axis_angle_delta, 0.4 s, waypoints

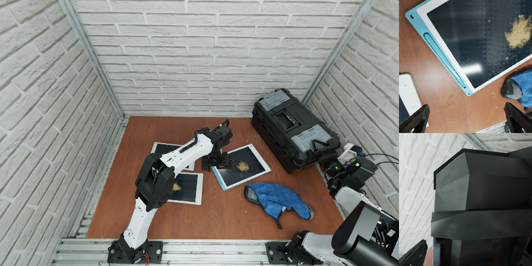R 362 -459 195, 98 5 -21, -15 -59 -80, 93. L 311 -32 93, -4 -26 -96, -7 -96 27, 91. Camera -53 65 800, 64 0 -77, 1 -100 1

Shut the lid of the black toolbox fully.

right position: -1.6 -0.4 -2.0; rotation: 0.96 0.11 -0.26 16.4
left position: 0.0 0.0 0.0; gripper: 9.2
